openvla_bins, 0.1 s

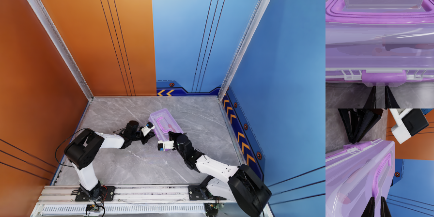R 46 155 840, -41 -42 81, -7 -87 -48, 10. L -68 178 933, 76 4 65, 46 67 -58, 13. Camera 883, 0 -65 -76

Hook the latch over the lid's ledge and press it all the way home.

128 128 128 128 128 128 26 128 128 128 128 128 128 32
